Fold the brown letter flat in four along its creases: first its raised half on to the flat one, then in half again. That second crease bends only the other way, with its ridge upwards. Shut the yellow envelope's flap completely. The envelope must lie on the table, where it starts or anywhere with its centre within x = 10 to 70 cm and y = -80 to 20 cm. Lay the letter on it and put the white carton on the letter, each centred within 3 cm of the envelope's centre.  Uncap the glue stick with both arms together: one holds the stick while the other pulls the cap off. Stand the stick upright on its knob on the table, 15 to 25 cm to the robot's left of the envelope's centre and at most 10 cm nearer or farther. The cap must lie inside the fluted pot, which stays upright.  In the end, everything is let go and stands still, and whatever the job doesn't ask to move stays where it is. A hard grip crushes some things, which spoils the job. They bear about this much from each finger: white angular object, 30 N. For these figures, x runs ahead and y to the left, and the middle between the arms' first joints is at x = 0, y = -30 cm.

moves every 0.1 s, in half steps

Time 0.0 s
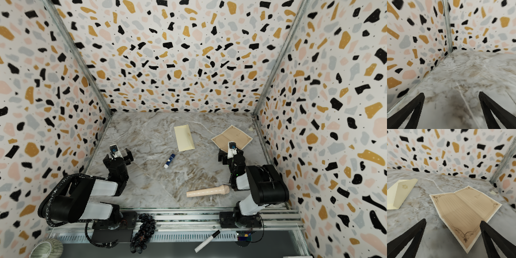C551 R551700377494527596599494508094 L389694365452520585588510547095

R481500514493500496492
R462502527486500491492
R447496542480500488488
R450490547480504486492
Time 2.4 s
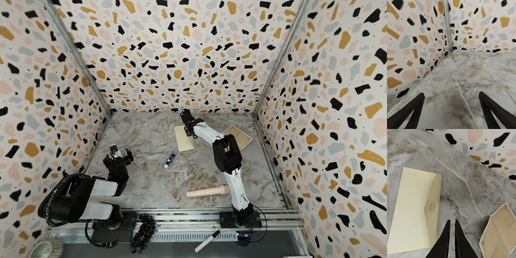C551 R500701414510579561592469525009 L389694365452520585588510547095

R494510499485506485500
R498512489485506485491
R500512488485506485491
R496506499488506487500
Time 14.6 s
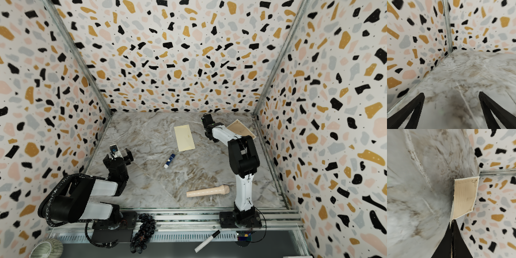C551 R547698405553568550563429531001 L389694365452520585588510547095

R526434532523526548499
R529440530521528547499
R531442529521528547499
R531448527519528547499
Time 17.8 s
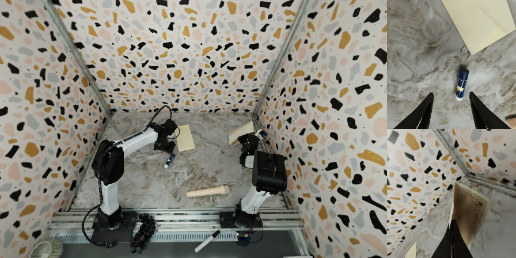C551 R582692400521525595567567467001 L459704374500598519595506468062

R483508492525488499499 L515508468473512505500
R483508492523488497499 L510504469474510505500
R486508491523488497499 L515504477477510503500
R486508491521490496499 L515506477477510503500
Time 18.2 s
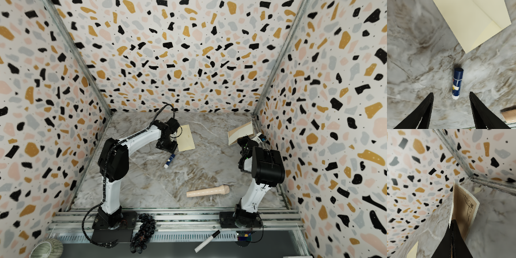C551 R581694399520516597567570475001 L462705374501599512593503465062

R486506489519490496499 L513506474478510506500
R486506489519490496499 L511506474478508506500
R486506487519490496499 L511504474479508504500
R488502489515492497499 L505504475481506504500
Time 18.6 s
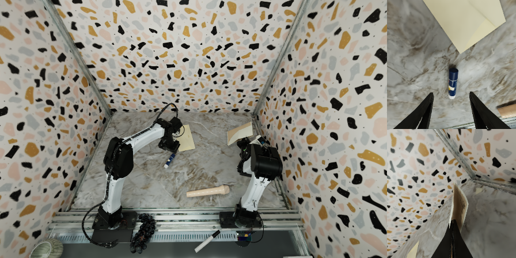C551 R581696398519509598568571481001 L465705374501600506592501462062

R487498491511492496499 L499504475485506505500
R487496493507492497499 L495504476487504505500
R487496495507492497499 L494502478489504506500
R489496494507494497499 L496502479489504506500
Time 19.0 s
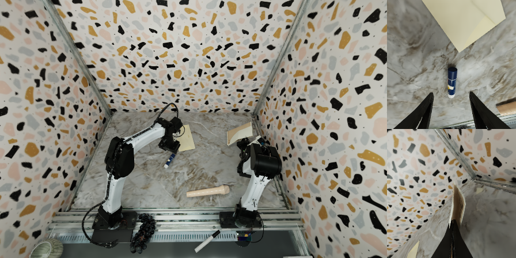C551 R581696397518508598568571482001 L465705373501600504592501461062

R489496494507494497499 L496502481489504504500
R491494496507494497499 L495504483491502504500
R494492499505496497499 L497504487493502503500
R496492499 L497502493
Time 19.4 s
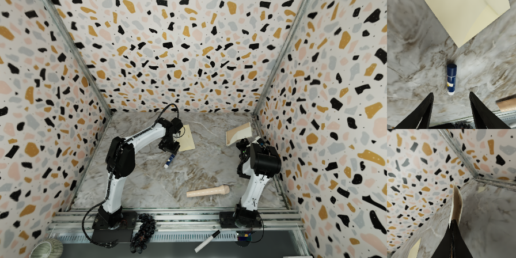C551 R579697397515506599568571485001 L464706371499600500592501460062

R500492500
R502494500
R502494500
hold
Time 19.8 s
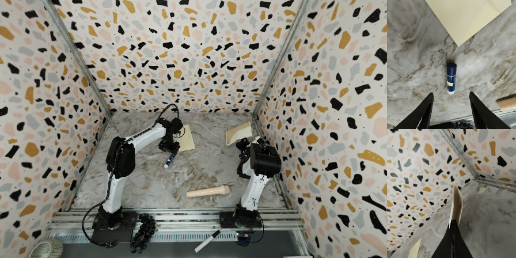C551 R579696397515505599569571486001 L464706370499600499591501460062

hold
hold
R481480504501492486499 L504518509502502500500
R460460508500484471499 L507536516502504500500
R440454512501480464499 L510552520502506500500
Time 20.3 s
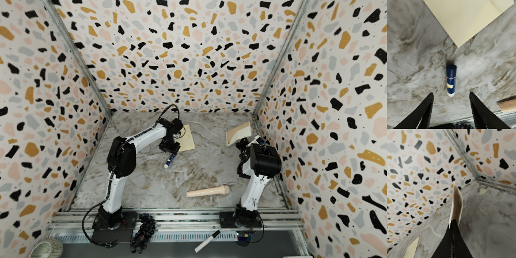C551 R579695397514505599573567486001 L464707371499600499591501459062

R428452514502478460499 L511562525502508498500
R419468516500478461499 L508560520504506499500
R421484517497480463499 L505556515504504499500
R423484517497480463499 L500554508
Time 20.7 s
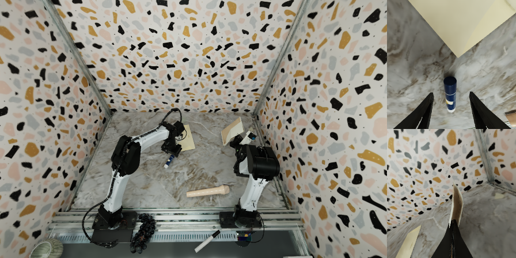C551 R565691399501503600586551497001 L466716373499600500590500456062

R427478520501482464499 L499554506
R427474520503482464499 L497540504
R427472520503482464499 L495528503
R425474519503484466499 L495516503
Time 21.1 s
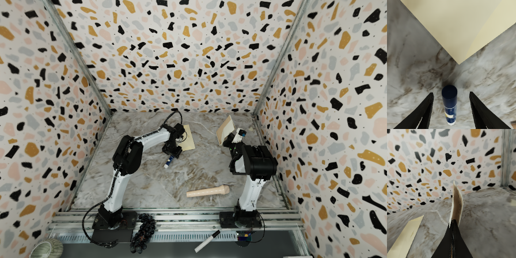C551 R553690401491503600594534508001 L467721374500600500590500456062

R427474518503484466499 L494512501
R427476518501484465499 L492512498500500502473
R431478519501486465499 L492512498500500502473
R429480518501486465499 L492508498500500502461
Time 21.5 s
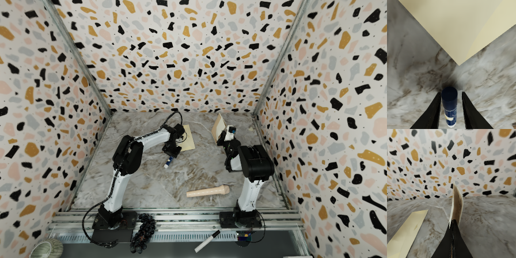C551 R541688403481504598597518518001 L467722374500600500589500455030

R429482518501486465499 L494506501500500502474
R429482518501486465499 L496502501500500500486
R431482517499486465499 L498502500500500500487
R429482516499486465499 L498502500500500500487
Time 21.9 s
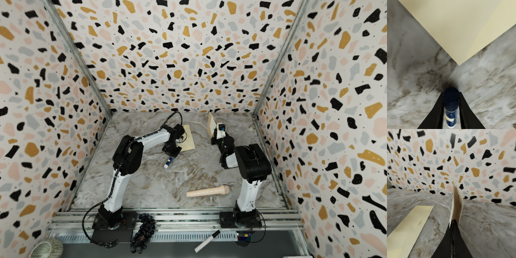C551 R529687405472507596596501528001 L467722374500600500589500455024

R429482516499488465499
R438482514498488469499 L498472498
R446484514500490471499 L498442498
R455482511499492475499 L498414498
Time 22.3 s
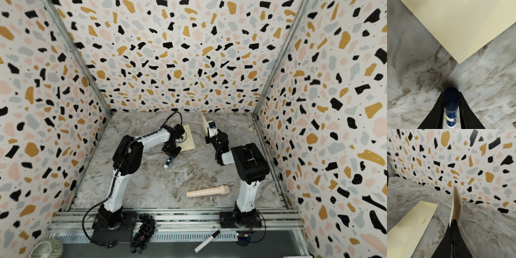C551 R519686407465512593592486536001 L466721373499600499589501455024

R470484508500496482499 L500416500
R463482509500494482499 L483408492
R455480511500494480499 L464404478
R455478511500494482499 L460402476
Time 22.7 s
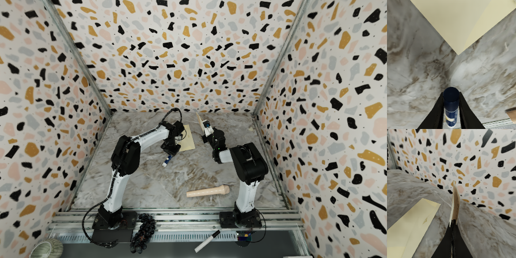C551 R514686408463515592589478540001 L465715373498600498589501454024

R444478513500490478499 L448412473
R440484512499490473499 L441434470
R434484515498488469499 L434452464
R428490514497486467499 L435458466
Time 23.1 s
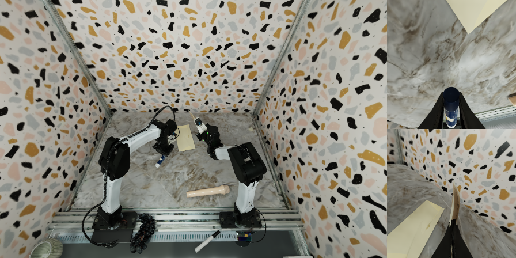C551 R503681410457517589581465546001 L455707367498600497589501455024

R428500514495486464499 L438456473507500497490
R430510514493486462499 L442454476509500496490
R430516512491488462499 L443452480509500496490
R430516512491488462499 L443456480509502496490
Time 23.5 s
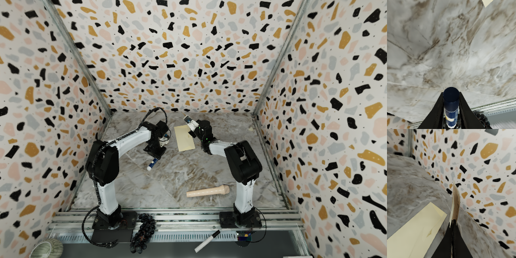C551 R491680412452524585570452553001 L445704361498600497590501455024

R431520506493488464499 L462462488509502496490
R433524501492490468499 L480468496507502495490
R441542488490496480499 L497472504507502495490
R447552479488500489499 L501476504507500497490
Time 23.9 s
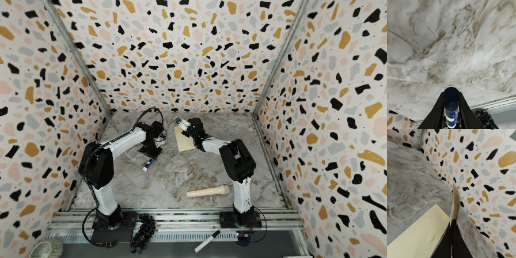C551 R480682412450531581559444558001 L442703360498600498589501454024

R460552476482508511499 L501476504507500497490
R470544478476516526499 L499476504507498497490
R481536482472522539499 L499476504507498497490
R489534483470524547499 L499478504
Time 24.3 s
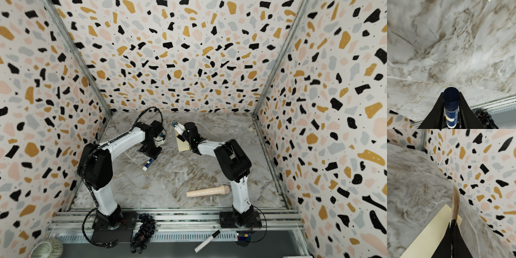C551 R475688408450534580566455560001 L442701360499600500589501454024

R497534487469524551499 L500486502
R500534490469524553499 L500494502
R502530492469524553499
R504526493469524553499
